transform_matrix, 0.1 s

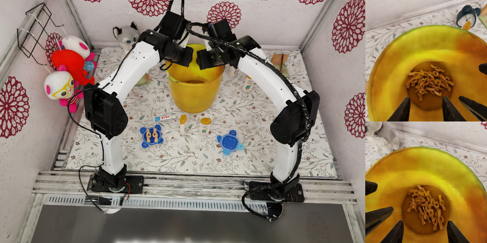R 433 -14 249, 57 34 -75, 40 -91 -10, 51. L 438 62 250, 55 -31 -78, -40 -91 8, 39. Camera -190 34 873, 49 3 -87, 5 -100 -1
right matrix: 0.715 0.402 0.571 0.433 0.241 -0.910 0.339 -0.014 0.656 -0.105 -0.747 0.249; gripper: 0.051
left matrix: 0.735 -0.397 0.550 0.438 -0.262 -0.914 -0.310 0.062 0.625 0.084 -0.776 0.250; gripper: 0.039

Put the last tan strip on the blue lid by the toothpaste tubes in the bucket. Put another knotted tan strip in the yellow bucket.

right matrix: 0.715 0.405 0.570 0.432 0.238 -0.908 0.345 -0.013 0.657 -0.111 -0.745 0.249
left matrix: 0.733 -0.397 0.553 0.439 -0.260 -0.914 -0.311 0.062 0.629 0.084 -0.773 0.251; gripper: 0.040
